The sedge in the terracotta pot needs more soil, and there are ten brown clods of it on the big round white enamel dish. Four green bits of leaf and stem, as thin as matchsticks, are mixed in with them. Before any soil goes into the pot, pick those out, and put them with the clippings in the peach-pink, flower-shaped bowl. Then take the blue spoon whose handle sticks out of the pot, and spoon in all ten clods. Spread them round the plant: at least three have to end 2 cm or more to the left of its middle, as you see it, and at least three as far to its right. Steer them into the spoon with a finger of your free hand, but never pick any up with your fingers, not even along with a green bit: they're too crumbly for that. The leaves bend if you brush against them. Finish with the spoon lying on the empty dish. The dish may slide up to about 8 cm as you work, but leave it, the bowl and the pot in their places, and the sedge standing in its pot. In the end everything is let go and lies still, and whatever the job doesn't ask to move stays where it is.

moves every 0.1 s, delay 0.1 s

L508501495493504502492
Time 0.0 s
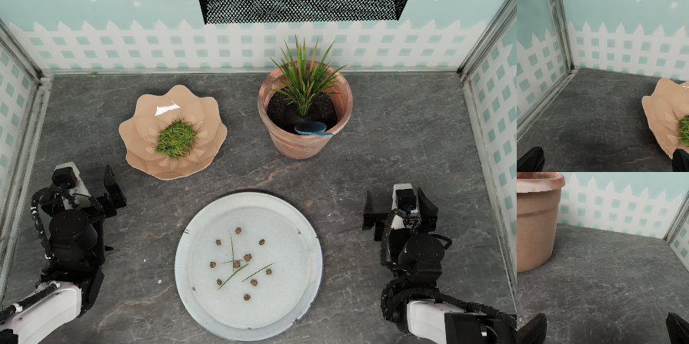C566 R569702331502522598598482502094 L408692335471523593596502529095

L516501489487509503492
L527499482483512505487
L536497478481514505492
L532501483483511505495
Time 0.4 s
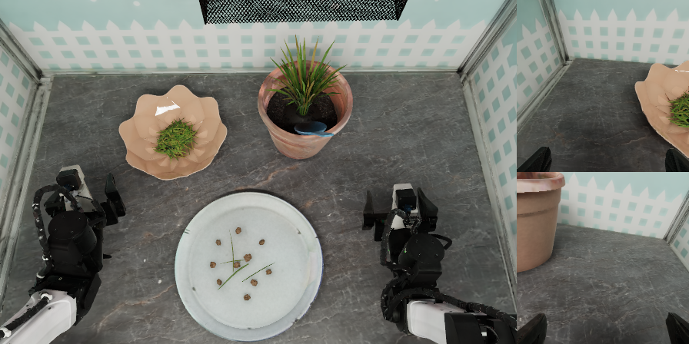C566 R569702331502522598598482502094 L416691329481535592598508517080

L530506481481510506491
L530509478480510507492
L525504480484508506495
L524500479485508506491
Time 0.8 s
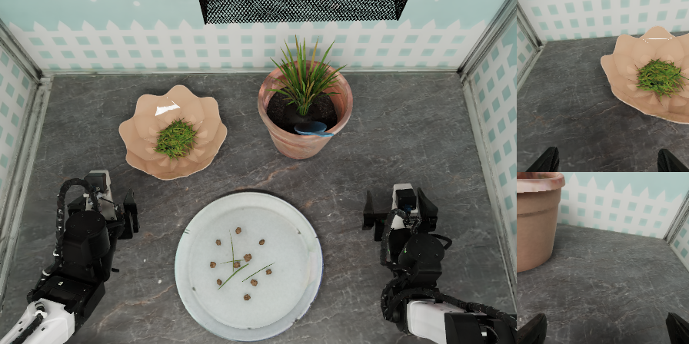C566 R569702331502522598598482502094 L426694324490549587599513504073

L525500477483507506492
L521498481486506506495
L523497479486506506491
L523500476484506506492
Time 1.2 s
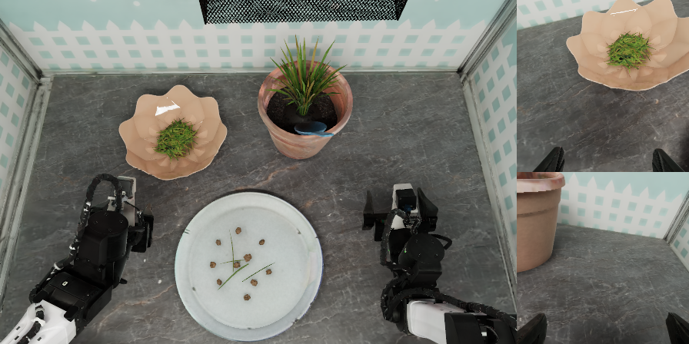C566 R569702331502522598598482502094 L435695318496562579598518490061

L520498479487505505495
L521500479486505505491
L523505477483506506491
L521504480485505506495
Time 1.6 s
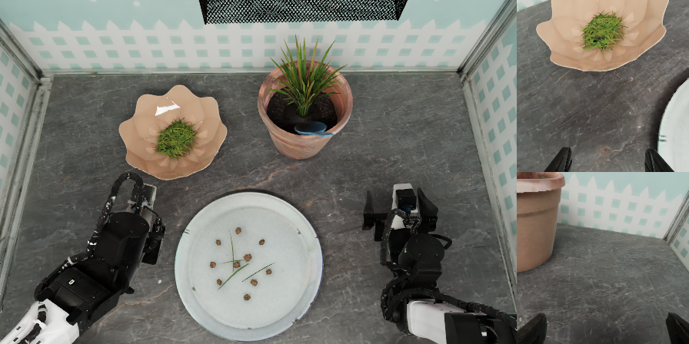C566 R569702331502522598598482502094 L446695311502574568595520476049

L523503479485506506492
L525504476484507506492
L523503479486506505495
L525505478484507505491
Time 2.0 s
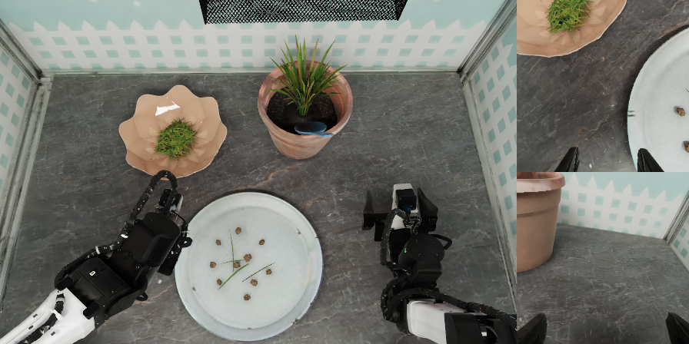C566 R569702331502522598598482502094 L454697306503582558591521465041

L526507477483507505491
L523505480485506504495
L526507478484507504492
L527508476482508505492
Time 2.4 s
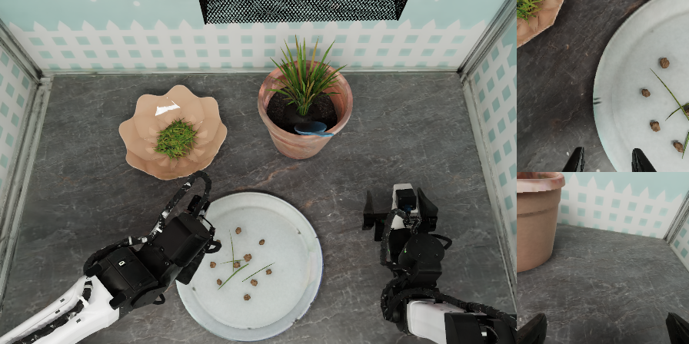C566 R569702331502522598598482502094 L464699301504590543587518453028

L524507479485508505495
L525510478483508505494
L524512478483508506495
L524510481484508505500
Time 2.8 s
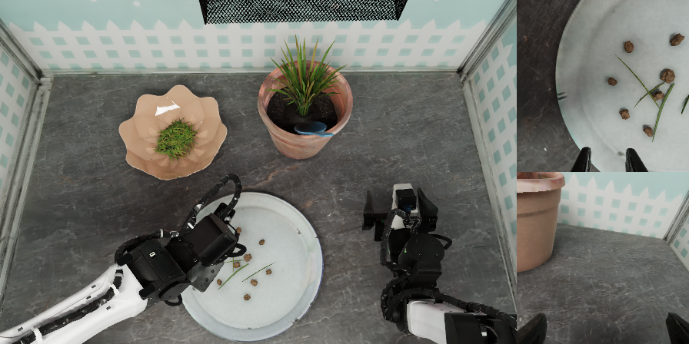C566 R569702331502522598598482502094 L474703296504596529581514443021

L520512483485508505500
L514511484486507505500
L512509487487507505500
L511508488489507504500
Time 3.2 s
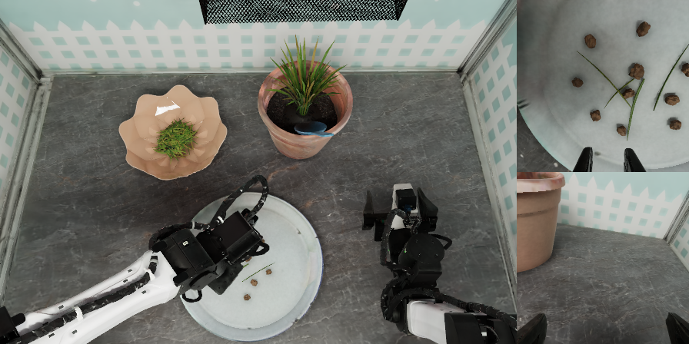C566 R569702331502522598598482502094 L480707294503599516577508437021

L507506489491506504500
L505504490491506504500
L504504491490507505500
L504505492489507505500
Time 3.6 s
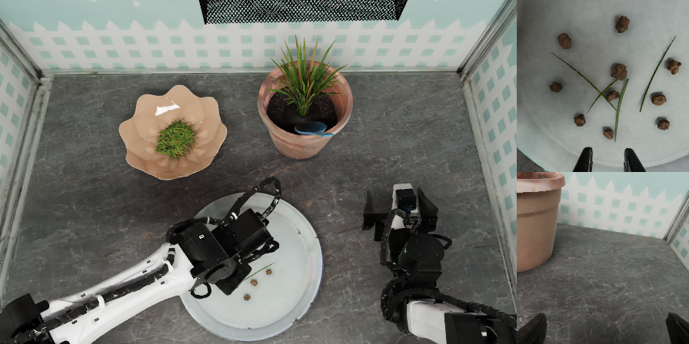C566 R569702331502522598598482502094 L483709293503599510574505433021

L502506492489508505500
L500506492488508505500
L498503492491506505500
L497501493493504504500
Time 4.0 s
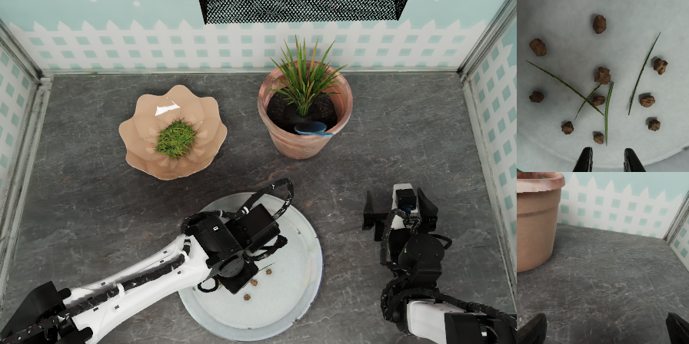C566 R569702331502522598598482502094 L486712292501600502569501428021

L494499494495502504500
L494498496496501503500
L494498497497501503500
L494499497497500503500
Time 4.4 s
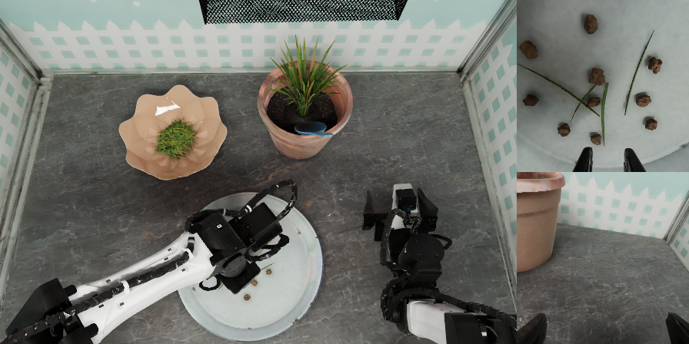C566 R569702331502522598598482502094 L486711291501600501568500427021

L495499498498500503500
L496500498498500503500
L497500499
hold
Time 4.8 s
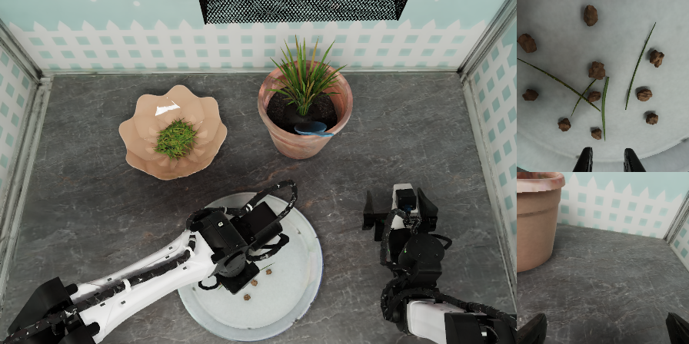C566 R569702331502522598598482502094 L485711291498600498568500426021

hold
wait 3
L499508499
L497515498
L496522496
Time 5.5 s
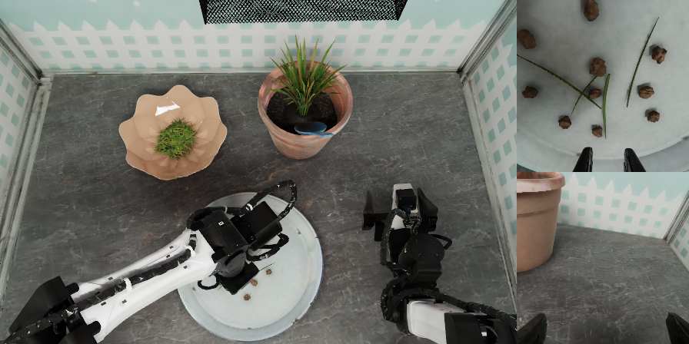C566 R569702331502522598598482502094 L484712291498600498568500426021

L494527495
L496520497
L499516499
L500513500
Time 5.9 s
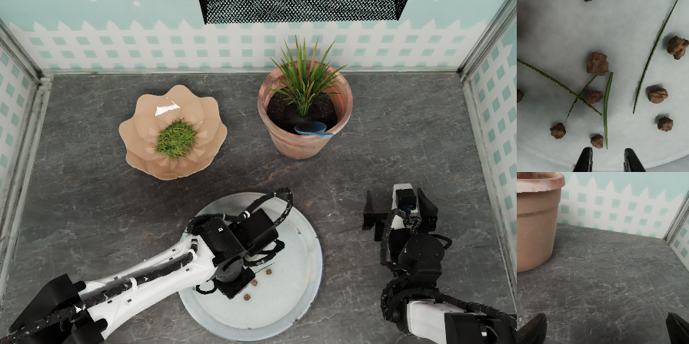C566 R569702331502522598598482502094 L483717289497600498568500426021

L499516500
L498518498
L497517498
L498516498
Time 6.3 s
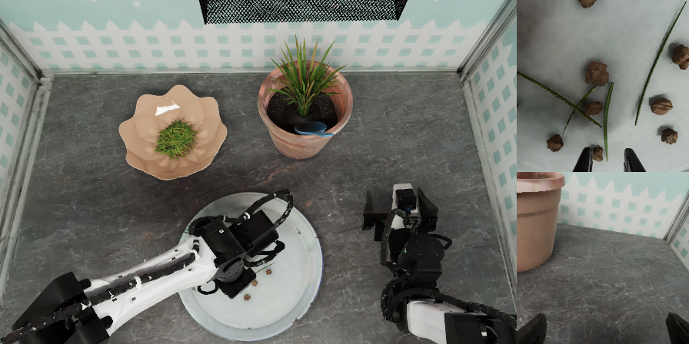C566 R569702331502522598598482502094 L483721290497600498568500426021

L498515498
L498515498
L497515497
L497515497
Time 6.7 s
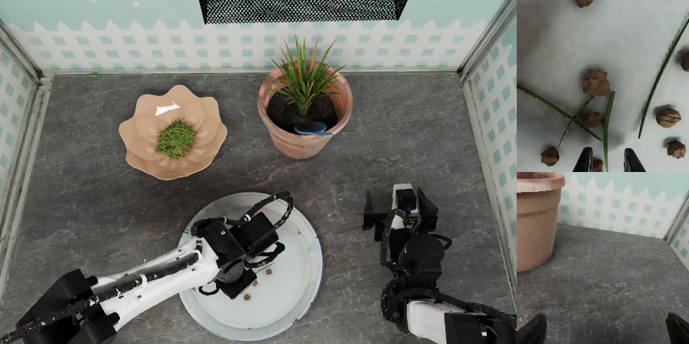C566 R569702331502522598598482502094 L484724290498600498568500426021

L497512497
L497509497
L497507497
L496506497
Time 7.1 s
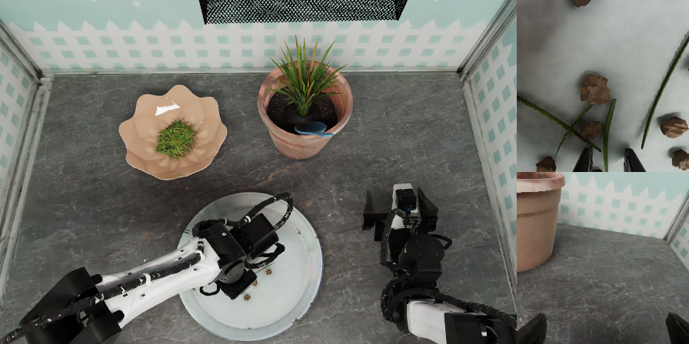C566 R569702331502522598598482502094 L484725290498600499568500426021

L496506497
L496506496
L496505497
L498503498
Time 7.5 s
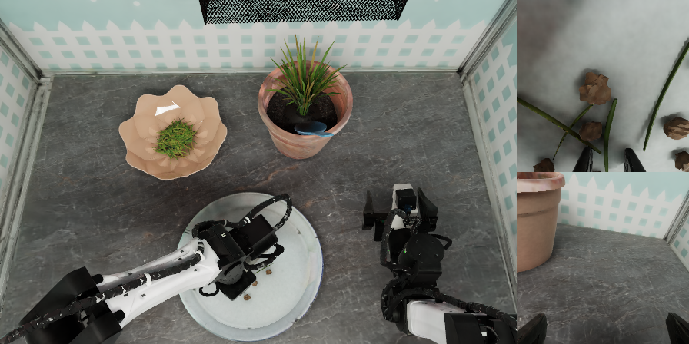C566 R569702331502522598598482502094 L483726289497600498568500426021

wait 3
L500503500
L500505500
L500505500
L500505500
L500505500
L500505500
L500505500
L500505500
L500505500
L500505500
L500505500500499499489
L500505500500499499489
